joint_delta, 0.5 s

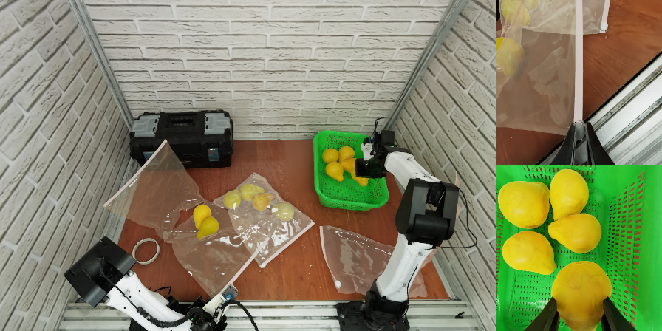R joints -10 114 89 -39 -1 -6, 477 -387 96, 44 -6 -90, -8 -100 2, 41. L joints -124 70 26 -60 -42 -82, 35 157 52, 65 -23 -72, -61 -72 -32, 12. Camera -127 67 883, 63 -1 -78, -1 -100 0

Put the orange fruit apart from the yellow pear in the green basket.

R501506465547486497496 L500500500500500500496
